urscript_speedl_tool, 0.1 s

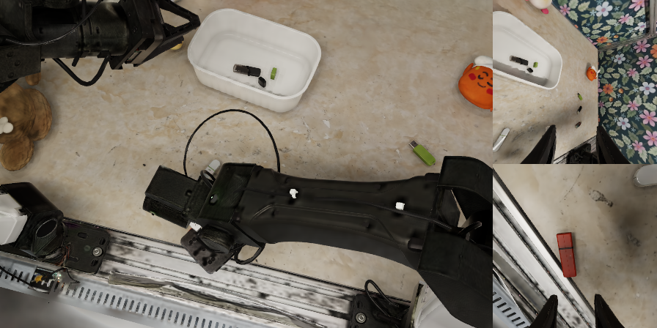R -45 681 160, -13 99 6, 70 5 71, 35. L -84 443 388, 76 49 44, 59 -80 -12, 39. Camera 733, 0 92 40, 100 0 0

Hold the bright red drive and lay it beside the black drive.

speedl(in_tool([-0.002, 0.002, 0.015, -0.01, 0.02, 0.05]), a=5) # right
rq_move(157) # right
speedl(in_tool([0.003, -0.003, -0.003, 0.00, 0.00, 0.00]), a=5) # left
rq_move(144) # left
